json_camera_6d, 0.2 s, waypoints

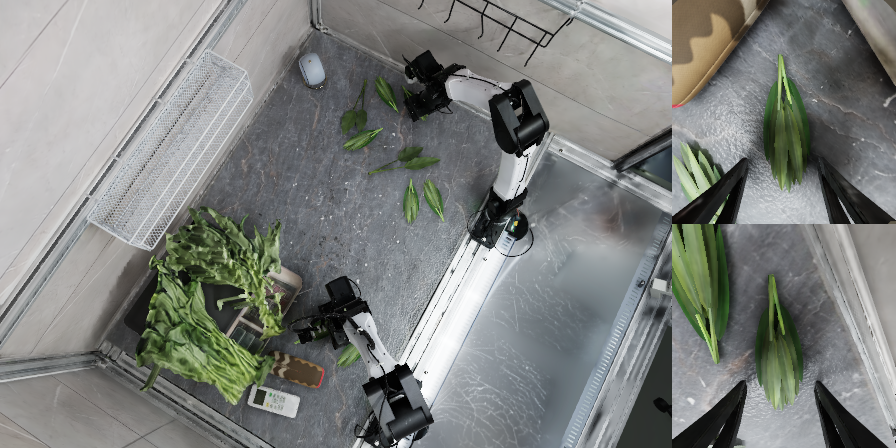R 254 -344 1400, -9 5 100, 89 -45 10, 71. L -12 279 1265, -30 36 88, -39 -89 23, 73. Camera 1312, 0 -22 -98
{"right": {"position": [0.254, -0.344, 1.400], "rotation": [-0.456, -0.890, 0.003, 0.886, -0.454, 0.099], "gripper": 0.071}, "left": {"position": [-0.012, 0.279, 1.265], "rotation": [-0.870, 0.273, -0.410, -0.388, -0.892, 0.231], "gripper": 0.073}}

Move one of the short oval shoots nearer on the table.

{"right": {"position": [0.255, -0.342, 1.406], "rotation": [-0.459, -0.888, 0.013, 0.884, -0.456, 0.104], "gripper": 0.070}, "left": {"position": [-0.017, 0.276, 1.267], "rotation": [-0.869, 0.280, -0.409, -0.389, -0.896, 0.214], "gripper": 0.072}}
